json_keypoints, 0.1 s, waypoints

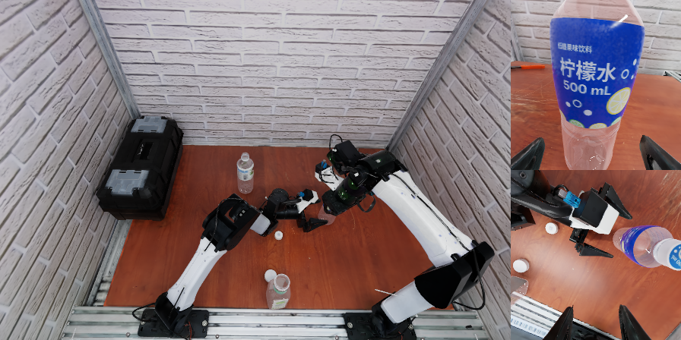R 278 -161 233, 18 9 -98, 52 -85 2, 45. L 358 -170 66, 8 -99 -8, -99 -9 8, 92. Camera -128 84 897, 63 -1 -78, 1 -100 2
{"right": {"points": [256.1, -171.5, 351.0, 260.9, -132.8, 233.0, 294.5, -188.2, 234.0]}, "left": {"points": [347.6, -51.2, 76.3, 302.0, -175.4, 71.0, 413.1, -165.4, 61.9]}}

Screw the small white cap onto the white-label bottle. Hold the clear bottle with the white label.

{"right": {"points": [259.9, -147.2, 326.0, 249.7, -117.3, 205.7, 301.9, -157.0, 209.3]}, "left": {"points": [349.6, -1.5, 110.3, 302.0, -125.1, 108.1, 414.2, -117.2, 106.7]}}
